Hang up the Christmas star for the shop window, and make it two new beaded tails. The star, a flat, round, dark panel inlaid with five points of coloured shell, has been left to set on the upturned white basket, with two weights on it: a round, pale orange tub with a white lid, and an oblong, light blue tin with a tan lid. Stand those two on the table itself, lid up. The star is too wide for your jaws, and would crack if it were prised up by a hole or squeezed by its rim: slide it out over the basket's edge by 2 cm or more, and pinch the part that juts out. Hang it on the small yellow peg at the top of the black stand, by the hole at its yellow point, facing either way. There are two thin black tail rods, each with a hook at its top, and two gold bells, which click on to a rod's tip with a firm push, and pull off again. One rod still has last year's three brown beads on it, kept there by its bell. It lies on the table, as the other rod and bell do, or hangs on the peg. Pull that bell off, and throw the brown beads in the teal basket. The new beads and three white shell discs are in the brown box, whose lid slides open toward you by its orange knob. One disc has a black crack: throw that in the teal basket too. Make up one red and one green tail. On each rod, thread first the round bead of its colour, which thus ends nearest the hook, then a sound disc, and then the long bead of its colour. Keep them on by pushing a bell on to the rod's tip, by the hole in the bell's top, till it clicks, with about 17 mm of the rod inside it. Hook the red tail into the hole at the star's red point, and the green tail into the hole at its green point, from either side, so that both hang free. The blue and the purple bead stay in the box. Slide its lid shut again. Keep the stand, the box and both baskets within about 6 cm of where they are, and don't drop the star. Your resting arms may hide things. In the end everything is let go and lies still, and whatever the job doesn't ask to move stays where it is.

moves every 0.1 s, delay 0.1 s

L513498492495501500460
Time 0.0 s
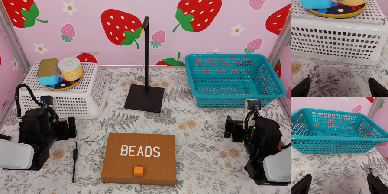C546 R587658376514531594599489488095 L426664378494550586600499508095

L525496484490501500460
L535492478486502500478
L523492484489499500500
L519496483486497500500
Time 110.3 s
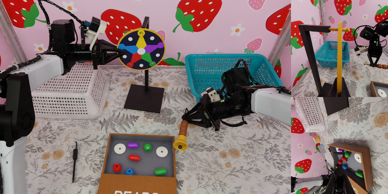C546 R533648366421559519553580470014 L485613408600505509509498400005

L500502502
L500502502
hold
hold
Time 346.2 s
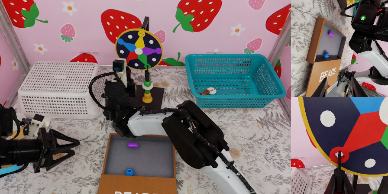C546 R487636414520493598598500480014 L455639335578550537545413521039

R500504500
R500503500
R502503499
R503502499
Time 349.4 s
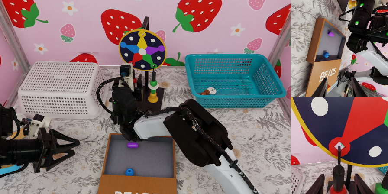C546 R492641413520494598598497480053 L455639335578550537545413521039

R495495485502500503500
R493494476503500503500
R491491467504500504500
R492483463505500507500
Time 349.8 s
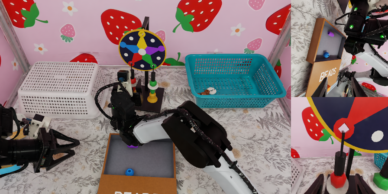C546 R490646409518497598598491481055 L455639335578550537545413521039

R495478462505499509500
R498477462504499511500
R501479461501494512500
R501482459499490513500
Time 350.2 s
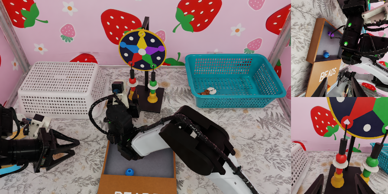C546 R488646397514498599598489486055 L455639335578550537545413521039

R501486456495486513500
R498489457492482513500
R495492471494486512500
R494496471492486511500
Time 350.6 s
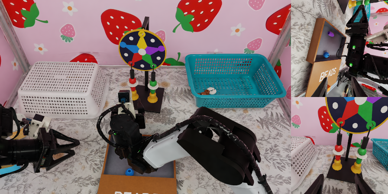C546 R490644382502506600600494499055 L455639335578550537545413521039

R494501467489485509500
R496505458485483508500
R494499455483482510500
R493499455481484510500
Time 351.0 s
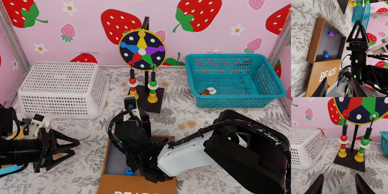C546 R491644371486519597599498514055 L455639335578550537545413521039

R495505455478485508500
R496510454476487506500
R497513454475488504500
R499514453473490503500
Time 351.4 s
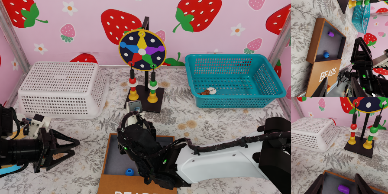C546 R490642357470536588595509529055 L455639335578550537545413521039

R500515453473492502500
R501514453472495500500
R500511453472497500500
R498505454472499500500
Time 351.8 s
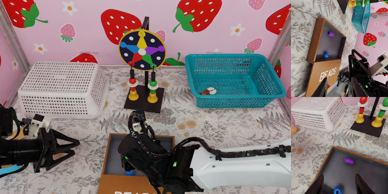C546 R492647342463557573593516534055 L455639335578550537545413521039

R498501455472501500500
R500500456472503498500
R501501455472504496500
R503502455473506495500
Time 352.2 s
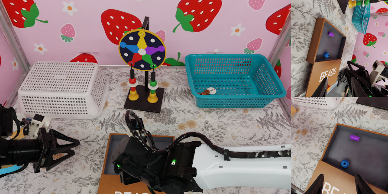C546 R492648329464576555593522531055 L455639335578550537545413521039

R503505454474507493500
R504508455474509490500
R504511455475511488500
R505512456475512486500
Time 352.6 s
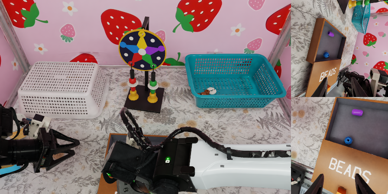C546 R492647315471589536595523521055 L455639335578550537545413521039

R506511456476513485500
R507510456477514484500
R508509456477514484500
R508514461480513485500
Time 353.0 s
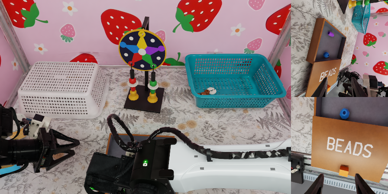C546 R493649302485597517599514508055 L455639335578550537545413521039

R507520466483512486500
R504529477488509489500
R500532486493506493500
R499530493496504495500
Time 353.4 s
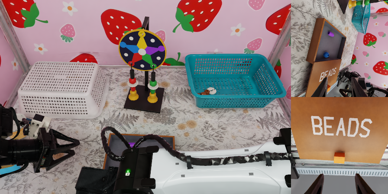C546 R495653293496600502600504497055 L455639335578550537545413521039

R498530496498503497500
R496528497499502498500
R495526498
R495523499
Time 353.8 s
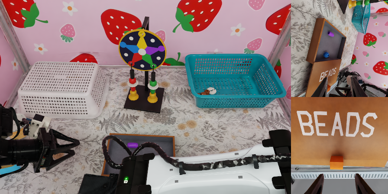C546 R496659292498600500600502496055 L455639335578550537545413521039

R495521499
R496520499500501497500
R497520499500501497500
R498521499500501497500
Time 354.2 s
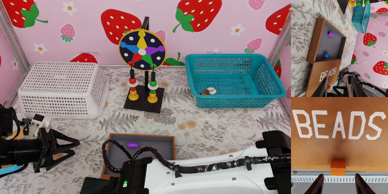C546 R495663292497600500600503496055 L455639335578550537545413521039

R499520498500501497500
R499516499500501497500
R498513499500501497500
R499512499500501497500
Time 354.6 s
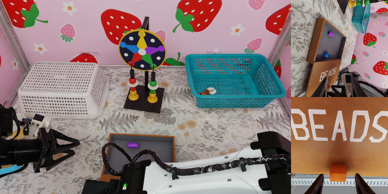C546 R495665292497600500600503496055 L455639335578550537545413521039

R500512498499501496500
R500512498499501496500
R500510498500501497500
R499504499
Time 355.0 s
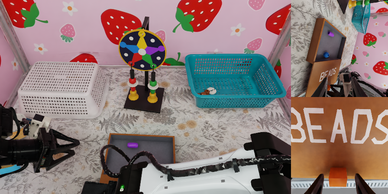C546 R495668292500600499600500495055 L455639335578550537545413521039

hold
hold
hold
hold
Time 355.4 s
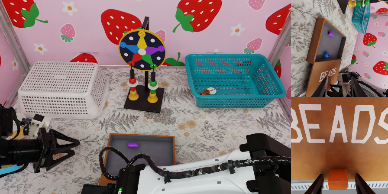C546 R495668292500600499600500495055 L455639335578550537545413521039

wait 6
R500499501500500500466
R500499501500500500466
R500499501500500500481
R500499501500500500495
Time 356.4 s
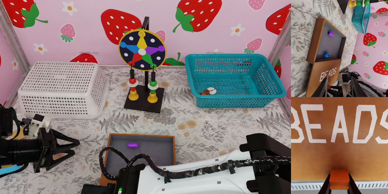C546 R495668292500600499600500495026 L455639335578550537545413521039

R500499501500500500495
R500499500500500500495
R501499509500500500505
R501499517
R501499529
R501499537
R501499541
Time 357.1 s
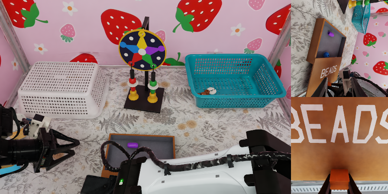C546 R495668297500600499600500495026 L455639335578550537545413521039

R501499543
R501499543
R502499543
R502499540500499499500
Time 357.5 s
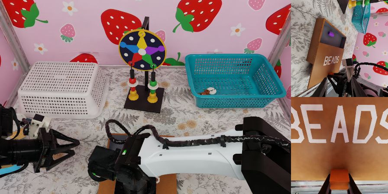C546 R496668311500600499600500494026 L455639335578550537545413521039

R502499535
R502499529
R502499523
R502499518
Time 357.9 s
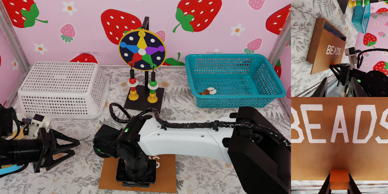C546 R496668322500600499600500494026 L455639335578550537545413521039

R501499516
R501499513
R501499511
R500499510
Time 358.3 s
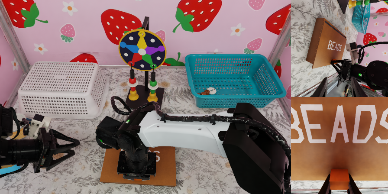C546 R497668327500600499600500494026 L455639335578550537545413521039

R500499510
R500499511
R500499508
R500499505
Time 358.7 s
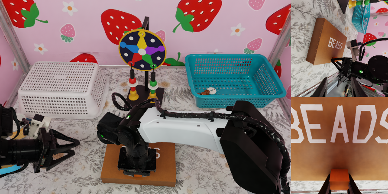C546 R497668330500600499600500493026 L455639335578550537545413521039

R500499502
R500499502
R500499502
R500499502
hold
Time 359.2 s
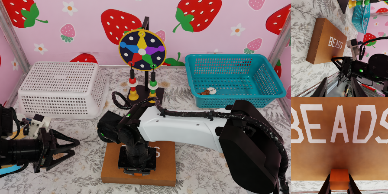C546 R497668330500600499600500494026 L455639335578550537545413521039

hold
hold
hold
hold
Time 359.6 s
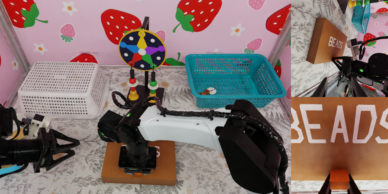C546 R497668330500600499600500495026 L455639335578550537545413521039

R499500500501500501525
R499499500501500501525
R500500500501501500515
hold
